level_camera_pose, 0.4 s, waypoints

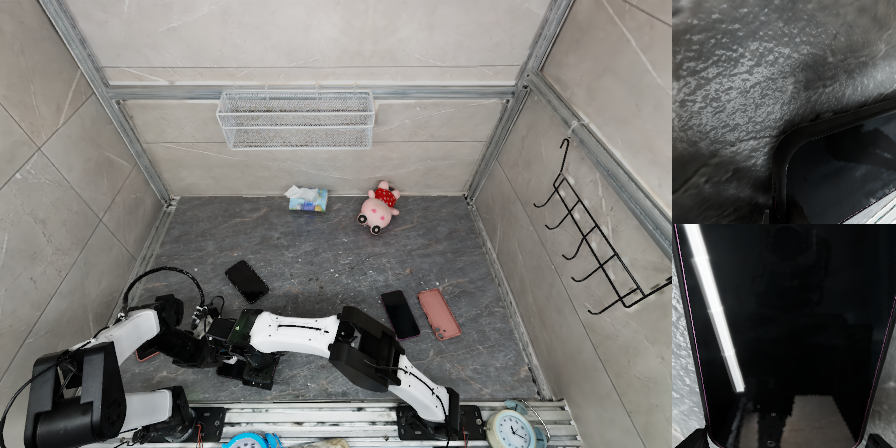R -168 861 237, 1 100 0, 17 0 99, 72. L -311 872 252, 50 86 -9, 85 -51 -14, 13. Camera 888, 0 77 64, 100 0 0
R458715309501600500517500599072 L422718313550586491585449486013

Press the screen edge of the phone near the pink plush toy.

R459719309502600500517500599071 L421723312545588489587453485014
